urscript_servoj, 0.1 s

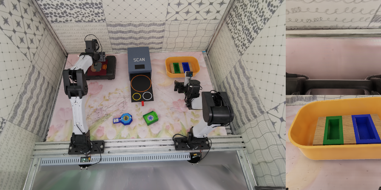R joints -2 90 23 44 -6 2, 390 -303 81, 91 7 -42, 4 -100 -7, 90. L joints -2 139 117 -22 -2 0, 641 286 80, 70 0 -71, -1 -100 -1, 76. Camera -187 -10 941, 49 -2 -87, -4 -100 0
servoj([-0.0291, 1.5788, 0.3938, 0.7690, -0.1077, 0.0279]) # right
rq_move(0) # right
servoj([-0.0389, 2.4341, 2.0447, -0.3908, -0.0324, -0.0053]) # left
rq_move(39) # left

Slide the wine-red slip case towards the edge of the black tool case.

servoj([-0.0422, 2.4382, 2.0403, -0.3840, -0.0256, -0.0119]) # left
rq_move(41) # left
